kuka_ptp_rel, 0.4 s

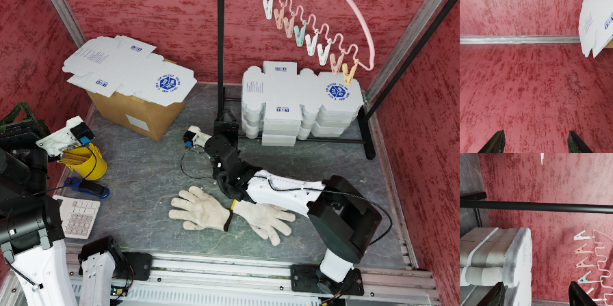R joints 55 102 62 30 53 -81, 384 7 235, 100 2 -10, 10 2 100, 53. L joints 28 33 53 -20 6 90, 229 403 411, 93 37 1, 0 1 -100, 54. Camera -88 -23 853, 50 2 -86, 6 -100 1

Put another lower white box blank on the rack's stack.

R: PTP_REL {A1 4.89, A2 11.74, A3 13.06, A4 -0.24, A5 7.49, A6 -1.41}
R: GRIP(53.8)
L: GRIP(54.1)
